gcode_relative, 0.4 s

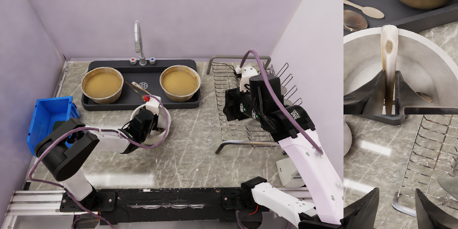R 257 -218 278, 73 21 -65, 27 -96 -1, 50. L 348 60 71, 88 -27 -40, -30 -96 -1, 14. Camera -121 9 860, 51 -3 -86, -2 -100 2

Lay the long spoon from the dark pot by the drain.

T1 G91 G1 X0.0 Y0.0 Z0.0 A0.0 B0.0 C0.0 S50.5
T2 G91 G1 X2.1 Y-0.5 Z40.1 A0.4 B0.0 C-0.1 S0.0
